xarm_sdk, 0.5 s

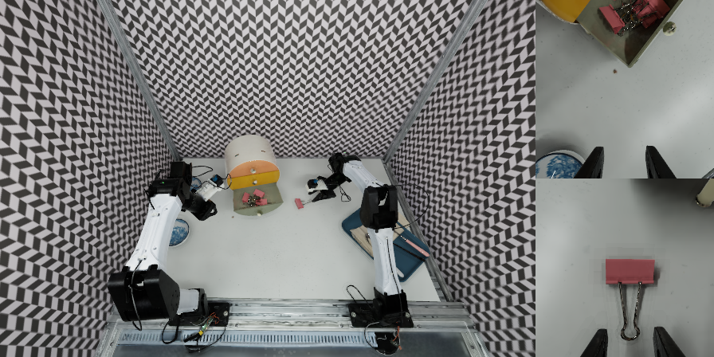R 459 -132 48, -12 63 -77, 95 29 9, 37. L 296 278 207, 31 -28 -91, -64 -77 1, 31. Camera -103 64 880, 63 1 -78, 1 -100 -1
right.set_servo_cartesian([458.7, -131.5, 48.2, 173.3, -39.5, 111.2])
right.set_gripper_position(332)
left.set_servo_cartesian([296.4, 277.9, 206.6, 179.2, -24.5, -39.7])
left.set_gripper_position(286)

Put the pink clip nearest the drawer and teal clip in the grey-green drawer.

right.set_servo_cartesian([456.9, -118.4, 42.3, 172.9, -39.8, 111.1])
right.set_gripper_position(335)
left.set_servo_cartesian([296.3, 277.9, 206.6, 179.3, -24.5, -39.8])
left.set_gripper_position(288)
